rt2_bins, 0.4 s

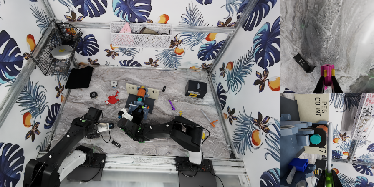R 289 14 145, 97 -19 -15, 15 -3 99, 10. L 166 280 64, 26 7 -96, -94 -21 -27, 11. Camera -144 17 936, 56 0 -83, 3 -100 2

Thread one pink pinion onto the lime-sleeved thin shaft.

0 128 128 128 128 128 128 255 164 150 165 97 134 104 255
